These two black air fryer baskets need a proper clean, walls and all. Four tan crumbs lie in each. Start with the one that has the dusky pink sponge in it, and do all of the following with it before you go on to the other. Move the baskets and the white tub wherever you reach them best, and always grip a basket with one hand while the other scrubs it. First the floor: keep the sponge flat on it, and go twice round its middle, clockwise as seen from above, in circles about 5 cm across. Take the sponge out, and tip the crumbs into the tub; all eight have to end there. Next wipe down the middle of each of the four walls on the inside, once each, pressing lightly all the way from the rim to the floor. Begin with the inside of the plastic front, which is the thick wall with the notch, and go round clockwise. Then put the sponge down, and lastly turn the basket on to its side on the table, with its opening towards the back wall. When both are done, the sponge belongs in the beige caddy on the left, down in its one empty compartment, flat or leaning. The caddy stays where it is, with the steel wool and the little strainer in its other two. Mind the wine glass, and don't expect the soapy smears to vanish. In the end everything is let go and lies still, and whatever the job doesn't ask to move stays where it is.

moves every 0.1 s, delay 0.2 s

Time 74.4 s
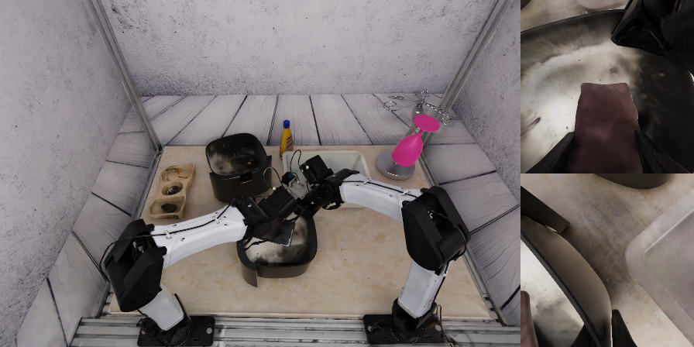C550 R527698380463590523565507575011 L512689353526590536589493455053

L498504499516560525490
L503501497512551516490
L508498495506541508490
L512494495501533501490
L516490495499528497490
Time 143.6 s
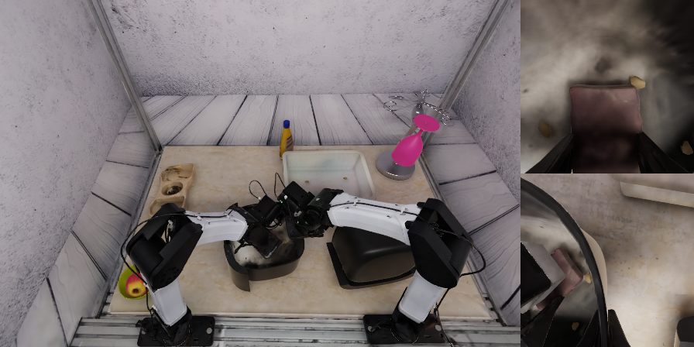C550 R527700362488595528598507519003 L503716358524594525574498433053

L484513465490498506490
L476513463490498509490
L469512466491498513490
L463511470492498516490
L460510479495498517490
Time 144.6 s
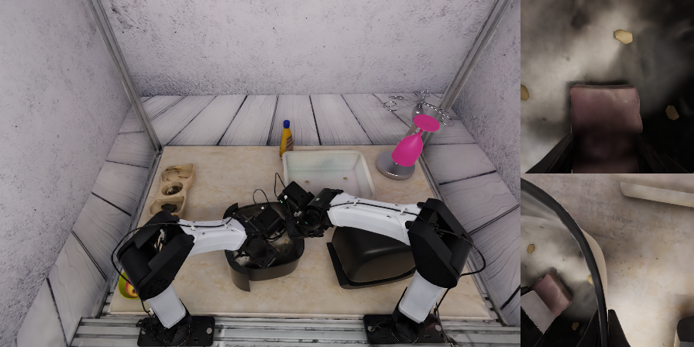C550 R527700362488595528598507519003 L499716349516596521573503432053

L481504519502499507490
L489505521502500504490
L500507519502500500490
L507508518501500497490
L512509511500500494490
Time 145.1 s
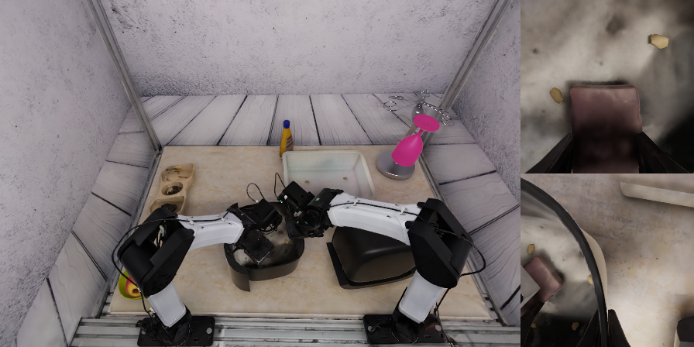C550 R527700362488595528598507519003 L495716356513596524574507433053

L516509507498499492490
L516509498496499492490
L516509492494499493490
L513509484493498494490
L512509478492498495490
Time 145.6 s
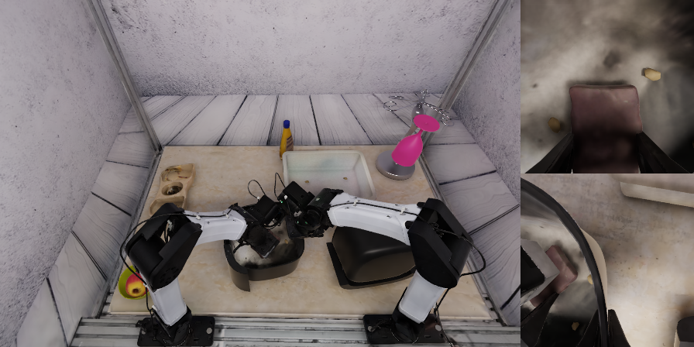C550 R527700362488595528598507519003 L501717359521594526574502432053

L506511471491498499490
L498512466491498501490
L487513465491498505490
L479513463490497508490
L471512467491497512490
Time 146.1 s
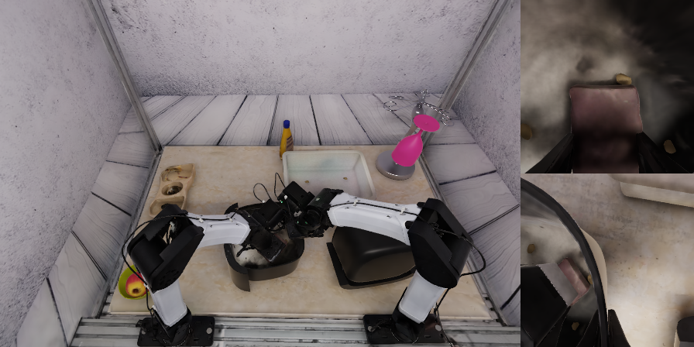C550 R527700362488595528598507519003 L506716355526594523574496433053

L464512470492498515490
L459510477494498517490
L457509483496498518490
L459507492498499517490
L461506499499500516490
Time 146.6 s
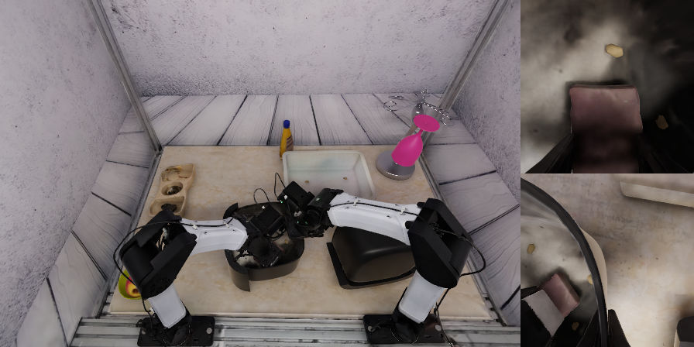C550 R527700362488595528598507519003 L501716348520596520574499433053

L467505507501500513490
L471504515502500510490
L479504519503499507490
L486504521503500505490
L497506520502500501490
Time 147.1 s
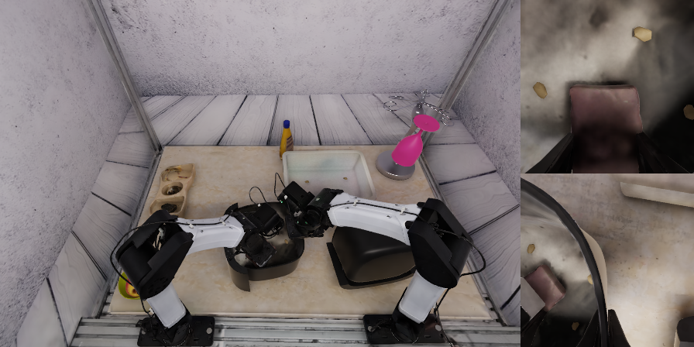C550 R527700362488595528598507519003 L495716352513596523574506433053

L505507520502500498490
L511508515501499495490
L516509510499499493490
L505499492497497496490
L493489477496495501490
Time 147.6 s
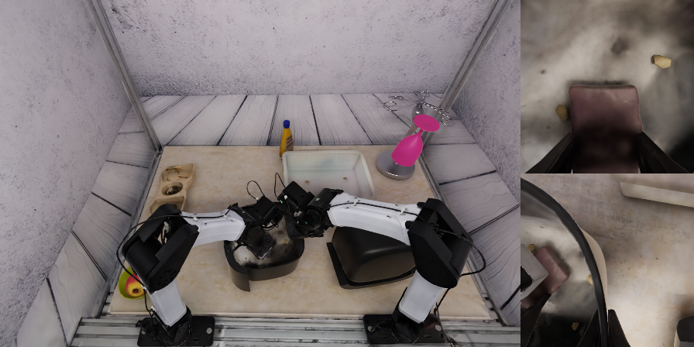C550 R527700362488595528598507519003 L498716359517595526574505432053

L485467467497495501490
L482447462499497501490
L483460472499497501490
L484483481497497504490
L486503490496496506490
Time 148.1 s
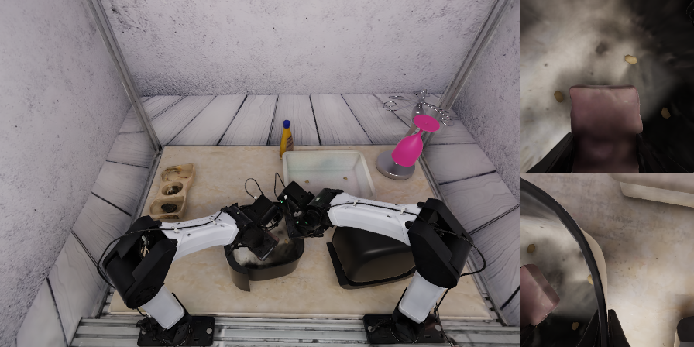C550 R527700362488595528598507519003 L499704352523594527574501433053

L489507494496497505490
L492506497498497504490
L493505498499498504490
L494504499499498503490
L496503499
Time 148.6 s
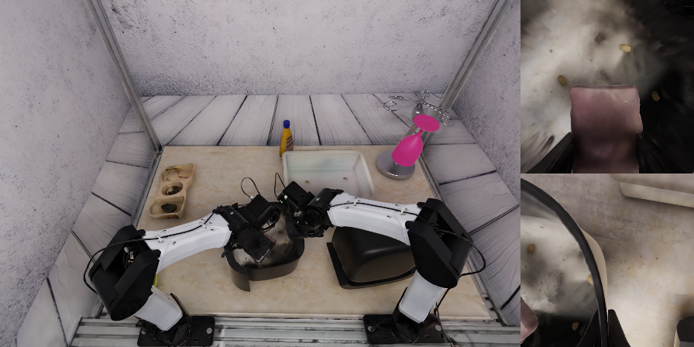C550 R527700362488595528598507519003 L496702349520595525576501435053

L498502499
hold
hold
hold
L491489495498501502490
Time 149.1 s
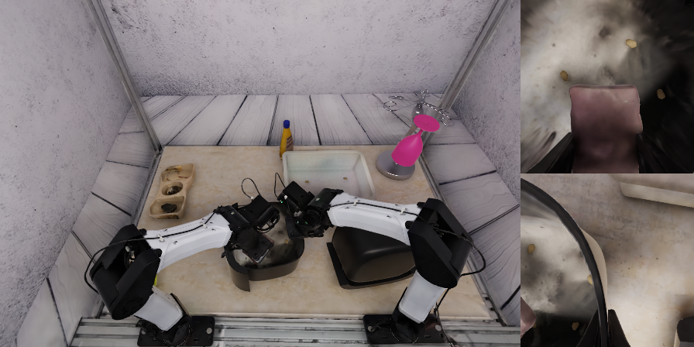C550 R527700362488595528598507519003 L495702349518595525577502436053

L483478490497501503490
L482474490497502503490
L484462494
L483457497
L483455497
L483453500
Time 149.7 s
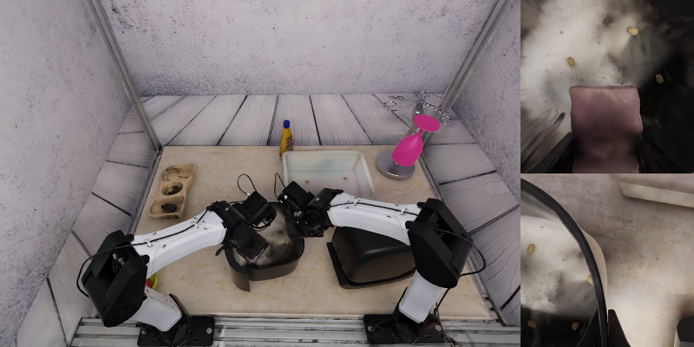C550 R527700362488595528598507519003 L491695346515596522576503435053

L483454502
L484456503499501500490
L486462512499500499490
L488469520499499499490
L489474529499499500490
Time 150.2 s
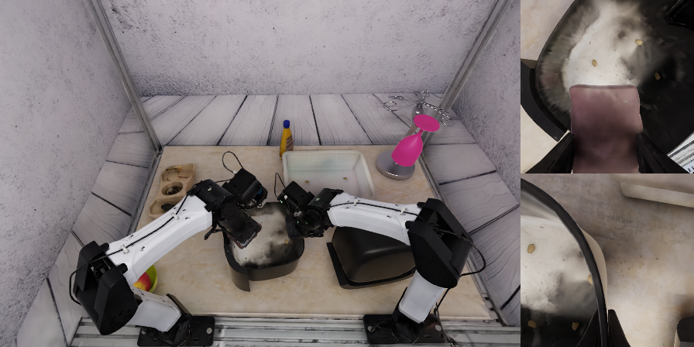C550 R527700362488595528598507519003 L485678350514596525578505437053

L493483521
L494486523499500500490
L492487527499499499490
L490485537499498499490
L492488530
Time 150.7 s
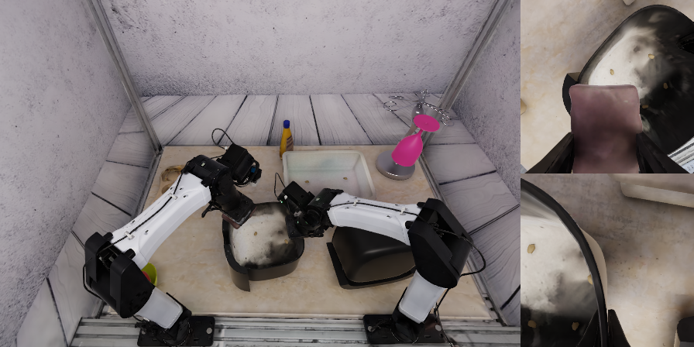C550 R527700362488595528598507519003 L482669362512596526581506441053

L492491529500500499490
L491493530500500498490
L489492538500499498490
L491494532
L491499531501501498490
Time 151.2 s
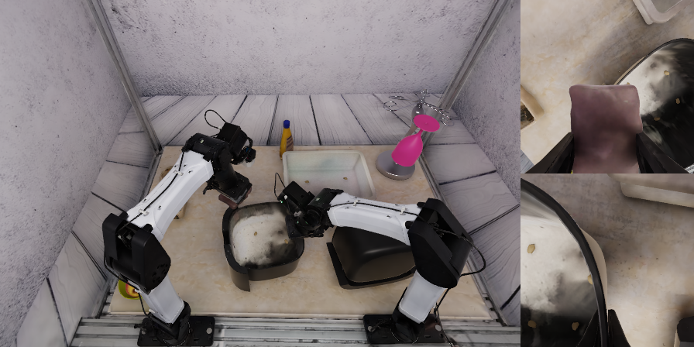C550 R526700362488595528598507519003 L478666375510596527584507446053

L490502531501502497490
L488504538501501497490
L490503534502501497490
L492509533503502496490
L493513532503502496490
